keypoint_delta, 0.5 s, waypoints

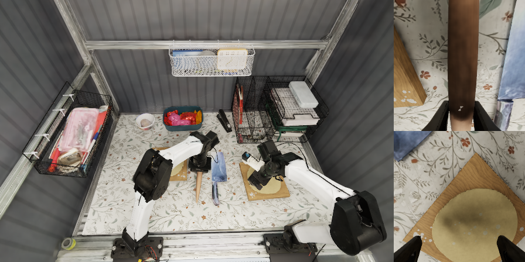R 276 798 385, -9 96 26, 68 -13 72, 88. L 9 831 423, -1 100 -3, 99 1 -10, 27. Camera 882, -1 77 63, 100 1 0

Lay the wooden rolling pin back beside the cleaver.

R500500500500500500500500500 L507522496490501507512501498
